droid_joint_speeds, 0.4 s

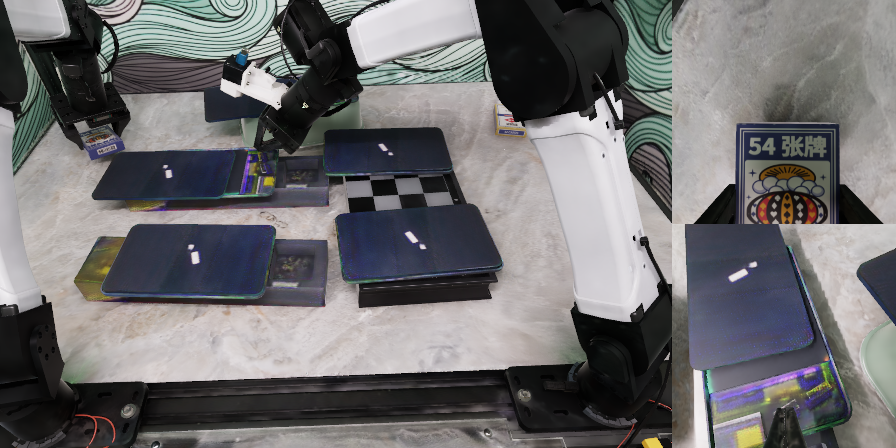R joints 39 124 95 -23 -23 -26, 386 95 96, 19 66 -72, 96 -28 0, 0. L joints 8 133 109 -51 -13 -27, 503 409 44, 23 25 -94, 59 -80 -7, 61. Camera -218 -13 508, 71 -1 -70, -3 -100 -2

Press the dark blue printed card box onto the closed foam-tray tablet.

[-0.01, 0.00, -0.01, 0.00, -0.01, -0.01, 1.00, -0.09, -0.47, -0.62, 0.19, 0.06, 0.13, 0.46]
